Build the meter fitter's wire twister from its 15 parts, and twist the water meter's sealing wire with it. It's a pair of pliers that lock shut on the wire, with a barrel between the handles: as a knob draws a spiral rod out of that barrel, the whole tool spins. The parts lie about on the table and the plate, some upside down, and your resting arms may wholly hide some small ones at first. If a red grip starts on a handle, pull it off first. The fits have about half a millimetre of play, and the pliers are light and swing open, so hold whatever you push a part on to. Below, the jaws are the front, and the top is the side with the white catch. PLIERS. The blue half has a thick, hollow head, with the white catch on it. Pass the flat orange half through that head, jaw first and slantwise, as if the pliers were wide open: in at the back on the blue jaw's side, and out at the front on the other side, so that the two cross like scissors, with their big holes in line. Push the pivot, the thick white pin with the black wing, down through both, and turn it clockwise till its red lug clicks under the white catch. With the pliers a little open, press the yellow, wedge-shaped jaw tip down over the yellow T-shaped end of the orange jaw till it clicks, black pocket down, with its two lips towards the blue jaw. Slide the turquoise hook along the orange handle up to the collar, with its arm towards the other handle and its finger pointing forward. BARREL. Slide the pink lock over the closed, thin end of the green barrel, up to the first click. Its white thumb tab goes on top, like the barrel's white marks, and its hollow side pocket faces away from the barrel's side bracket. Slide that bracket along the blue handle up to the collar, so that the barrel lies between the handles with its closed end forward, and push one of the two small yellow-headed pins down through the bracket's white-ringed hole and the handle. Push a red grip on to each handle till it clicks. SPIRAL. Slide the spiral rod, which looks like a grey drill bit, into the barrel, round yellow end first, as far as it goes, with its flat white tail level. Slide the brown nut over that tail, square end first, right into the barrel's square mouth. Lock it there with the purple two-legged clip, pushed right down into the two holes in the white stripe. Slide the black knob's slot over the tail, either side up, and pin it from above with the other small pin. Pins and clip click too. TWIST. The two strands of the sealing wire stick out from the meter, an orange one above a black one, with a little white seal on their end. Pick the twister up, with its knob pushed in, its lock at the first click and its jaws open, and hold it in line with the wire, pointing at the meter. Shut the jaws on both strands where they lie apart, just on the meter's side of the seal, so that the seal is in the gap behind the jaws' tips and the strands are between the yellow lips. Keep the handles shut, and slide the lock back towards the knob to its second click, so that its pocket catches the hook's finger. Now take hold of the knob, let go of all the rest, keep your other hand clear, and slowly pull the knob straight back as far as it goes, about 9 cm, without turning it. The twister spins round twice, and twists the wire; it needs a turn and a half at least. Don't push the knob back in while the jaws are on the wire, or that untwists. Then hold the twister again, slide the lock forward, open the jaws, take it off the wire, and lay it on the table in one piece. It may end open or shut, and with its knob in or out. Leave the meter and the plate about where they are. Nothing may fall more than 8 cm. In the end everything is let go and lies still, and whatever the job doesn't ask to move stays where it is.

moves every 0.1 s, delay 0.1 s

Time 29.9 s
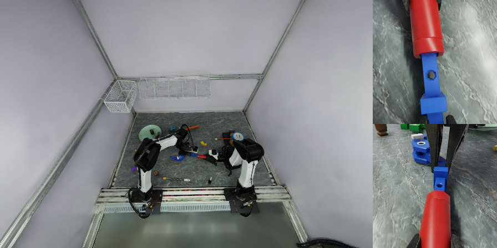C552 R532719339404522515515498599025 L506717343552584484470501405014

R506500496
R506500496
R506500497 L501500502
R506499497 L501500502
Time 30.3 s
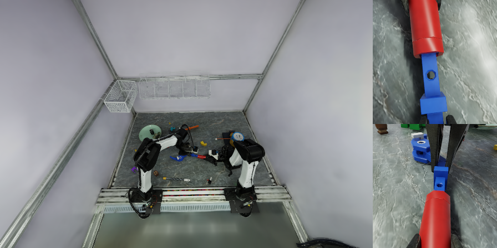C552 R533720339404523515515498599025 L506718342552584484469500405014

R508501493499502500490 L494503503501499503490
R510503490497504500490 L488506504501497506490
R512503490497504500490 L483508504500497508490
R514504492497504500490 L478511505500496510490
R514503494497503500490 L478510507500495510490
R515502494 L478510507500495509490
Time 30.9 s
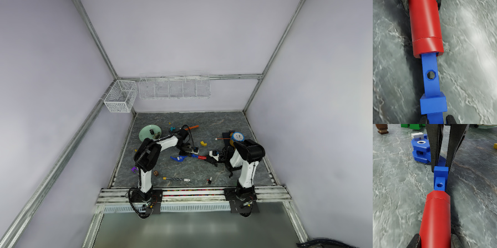C552 R534720337404523517517498599025 L507718341552584483468501405014

R517501493499501500490 L484506507500496506490
R519501491 L490503506500497503490
R521501490 L488503506500497504490
R522502489 L485504506500497505490
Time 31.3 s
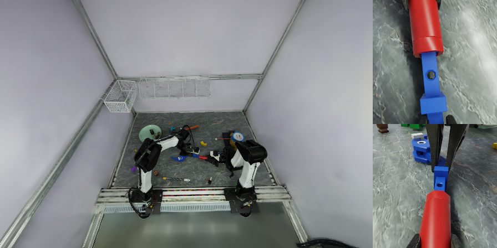C552 R536719337404523517517497599025 L509717341553583484467502405014

R523502490 L482505506499496505490
R523502491498500502490 L480505507499496505490
R523502492497500502490 L478505507498496505490
R523502491496501502490 L476505507498497505490
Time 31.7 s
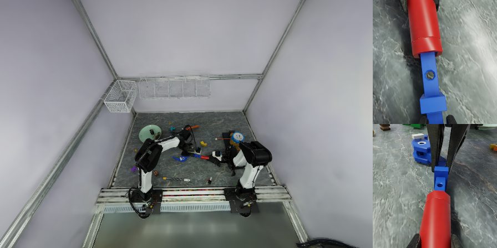C552 R539718337404523516515493599025 L513717341555582484467504406015

R523502489495502502490 L475505506498497505490
R524502487494502503490 L473505506498497506490
R524503486494503503490 L471505507498496507490
R525503486493504503490 L468506507498496507490
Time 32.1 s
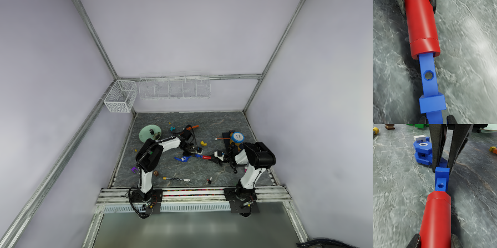C552 R542717336403522514512490599025 L516716340558580484465506406015

R521504487492505502490 L465507508497495508490
R521504489492506501490 L462508510497495510490
R523505490491507501490 L461508511497494510490
R524506490491508502490 L461509512498494511490
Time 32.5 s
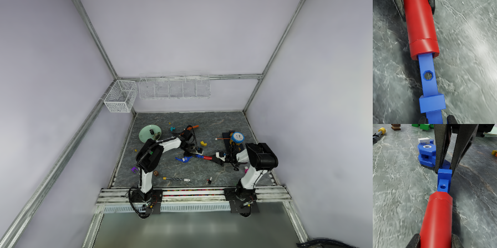C552 R544716335403522511509488599026 L517715339559578482464506407015

R526508493490509502490 L460509513498493511490
R528510495489510503490 L460510513499493512490
R500500500500500500490 L500500500500500500490
R500500500500500500490 L500500500
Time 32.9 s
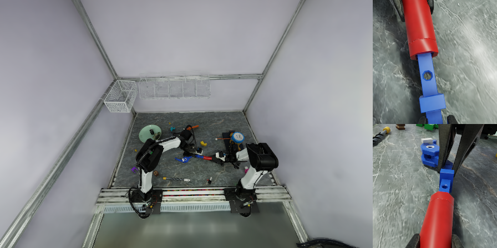C552 R543716335403523509506486599026 L516715339559578480463504407016

R501499499498503501490
R500499498498502501490 L500500503
R501499499 L500500503
R501498500 L501499503
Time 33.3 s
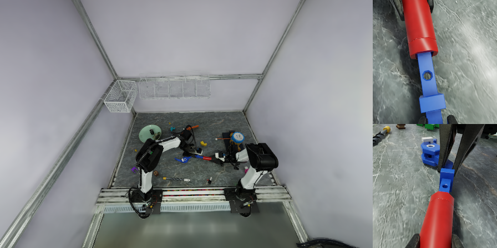C552 R543716334403522509507487599026 L515715338559578480463504407016

R501498500 L501499503
R501498500 L501499504
R499498505500501502490 L497500505501498500490
R496498509502501502490 L494501506501497502490
